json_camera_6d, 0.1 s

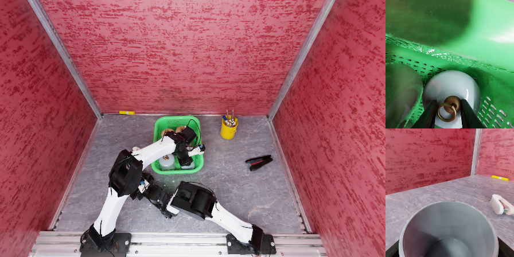R -297 258 902, -81 -45 37, 58 -63 51, 81. L -30 179 975, 21 54 81, 34 74 -59, 28. Camera 923, 1 -62 -78
{"right": {"position": [-0.297, 0.258, 0.902], "rotation": [-0.001, -0.630, -0.776, 0.583, -0.631, 0.512], "gripper": 0.081}, "left": {"position": [-0.030, 0.179, 0.975], "rotation": [0.916, -0.401, 0.027, 0.340, 0.736, -0.585], "gripper": 0.028}}

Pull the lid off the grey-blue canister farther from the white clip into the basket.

{"right": {"position": [-0.296, 0.258, 0.902], "rotation": [0.000, -0.629, -0.777, 0.584, -0.631, 0.511], "gripper": 0.046}, "left": {"position": [-0.030, 0.179, 0.975], "rotation": [0.915, -0.401, 0.030, 0.341, 0.734, -0.588], "gripper": 0.019}}
